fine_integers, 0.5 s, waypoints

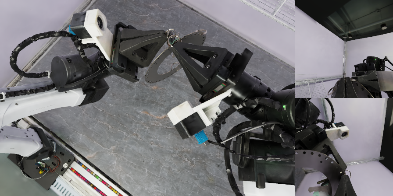R 337 62 452, -2 99 11, 14 -11 98, 2. L 339 106 446, 40 -59 70, -85 -52 5, 1. Camera 169 7 769, 22 16 -96, 58 -81 0
33748,6191,45193,-1149,-20147,-22538,153,33944,10601,44590,8605,-4127,19688,122

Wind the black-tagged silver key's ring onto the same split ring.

33730,6122,45187,-1155,-20153,-22538,0,34025,10485,43904,8647,-4174,19629,0
